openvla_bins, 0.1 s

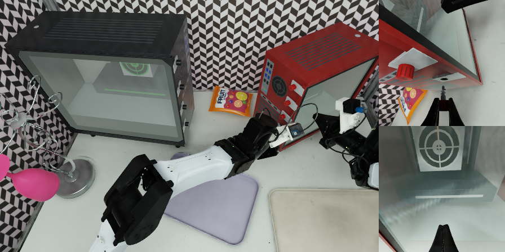R 386 -27 721, -45 -60 66, 88 -39 25, 0. L 250 20 734, 60 -26 76, 39 92 0, 13. Camera 725, -8 -62 -78

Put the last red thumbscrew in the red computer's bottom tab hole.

128 128 128 128 128 128 0 128 128 128 128 128 128 14
